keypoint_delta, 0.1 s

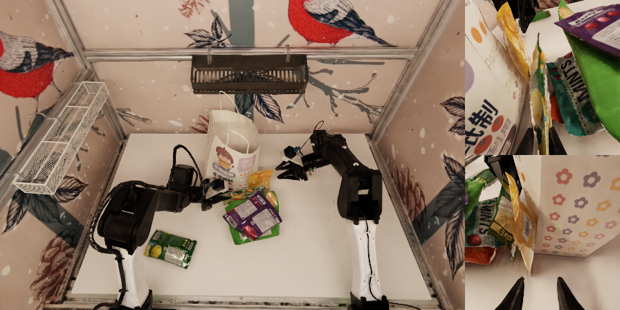R 159 822 594, -88 46 -5, -8 -4 100, 34. L -41 847 515, 88 42 21, 12 24 -96, 16. Camera 909, -2 77 64, 100 2 0

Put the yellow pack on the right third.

R499488492496488490496493499 L500500500500501495499499504
